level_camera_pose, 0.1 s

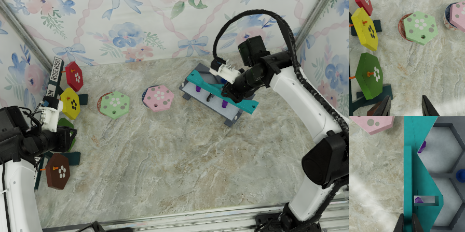R 161 660 435, -38 89 24, 60 4 80, 9. L -340 626 278, 12 79 60, 99 -5 -13, 38. Camera 853, -2 88 47, 100 2 0
R540665359462589524560504580009 L415656320512579560599495487038

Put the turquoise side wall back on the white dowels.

R535663362460587530561501579000 L415657320512579560599495487038
